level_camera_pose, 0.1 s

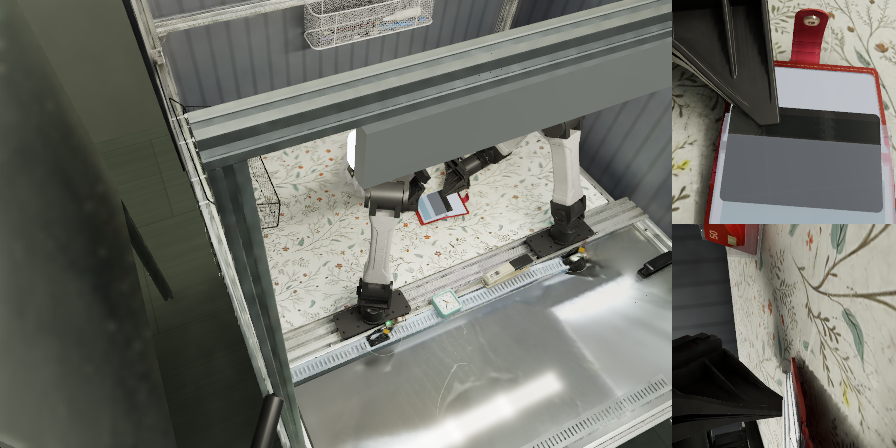R 336 1138 964, -86 29 -41, 29 95 6, 0. L 241 1158 922, 77 61 20, 30 -6 -95, 0. Camera 1173, 0 80 60, 100 0 0
R584785491414529459529595506000 L560789480577561520530494405000

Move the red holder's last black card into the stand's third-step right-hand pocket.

R584784491413529460529595507000 L560791480575563520531493405000
